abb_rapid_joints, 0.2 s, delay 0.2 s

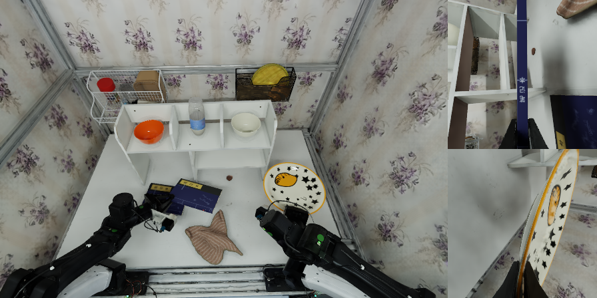R joints 52 34 39 -71 54 -32, 172 -297 192, 80 -29 -53, 50 -16 85, 4. L joints -17 57 12 25 31 91, 257 133 136, 62 -72 -29, -30 12 -94, 9. Camera -144 -63 876, 66 -1 -75, -2 -100 -1
T_ROB_R: MoveAbsJ [51.9,33.7,39.2,-70.6,53.6,-31.5], vmax, fine, tool0;
T_ROB_R: g_MoveTo 4.3;
T_ROB_L: MoveAbsJ [-17.5,56.9,12.1,24.6,31.0,91.3], vmax, fine, tool0;
T_ROB_L: g_MoveTo 9.0;

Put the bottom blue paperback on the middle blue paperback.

T_ROB_R: MoveAbsJ [66.7,38.0,43.8,-73.1,54.0,-28.0], vmax, fine, tool0;
T_ROB_R: g_MoveTo 0.0;
T_ROB_L: MoveAbsJ [2.1,54.2,13.2,16.3,47.6,99.7], vmax, fine, tool0;
T_ROB_L: g_MoveTo 0.0;
